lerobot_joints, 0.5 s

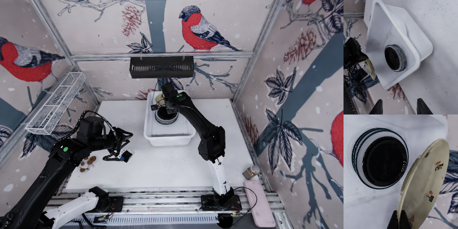R joints 32 123 127 -55 12 -76, 490 -45 226, 61 15 -78, 76 17 63, 4. L joints -26 56 69 -55 18 106, 223 142 299, 52 -57 -64, -42 49 -77, 37. Camera -121 -63 877, 64 1 -77, -1 -100 -2
{"right_j1.pos": 31.6, "right_j2.pos": 123.4, "right_j3.pos": 127.0, "right_j4.pos": -55.1, "right_j5.pos": 11.7, "right_j6.pos": -75.9, "right_grip.pos": 4, "left_j1.pos": -25.7, "left_j2.pos": 55.5, "left_j3.pos": 69.0, "left_j4.pos": -54.7, "left_j5.pos": 17.9, "left_j6.pos": 105.6, "left_grip.pos": 40}

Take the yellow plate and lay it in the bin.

{"right_j1.pos": 31.9, "right_j2.pos": 123.8, "right_j3.pos": 127.4, "right_j4.pos": -56.2, "right_j5.pos": 13.1, "right_j6.pos": -75.6, "right_grip.pos": 0, "left_j1.pos": -25.7, "left_j2.pos": 56.4, "left_j3.pos": 68.0, "left_j4.pos": -56.1, "left_j5.pos": 18.7, "left_j6.pos": 106.6, "left_grip.pos": 41}
